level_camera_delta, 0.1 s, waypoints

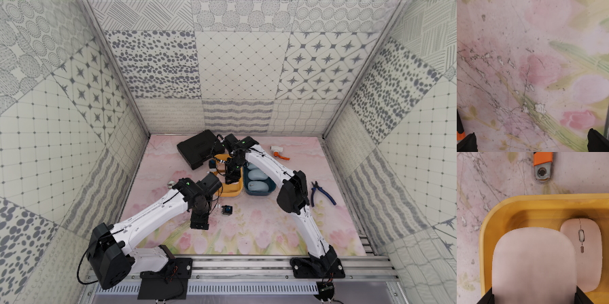R 2 774 468, -34 94 -7, 0 7 100, 56. L -88 747 279, 9 99 10, -9 11 -99, 92. Camera 883, 1 78 63, 100 -1 0

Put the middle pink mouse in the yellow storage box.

R497497497499498502496 L501501500501500499501
